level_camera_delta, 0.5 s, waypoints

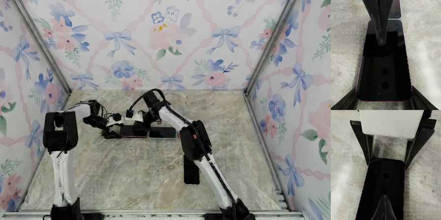R -162 829 553, -75 66 -9, -13 -1 99, 0. L -241 858 549, 77 64 -1, -1 -1 -100, 74. Camera 872, 0 78 63, 100 0 0

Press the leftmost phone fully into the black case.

R509543490492502493500 L500500500500500500490
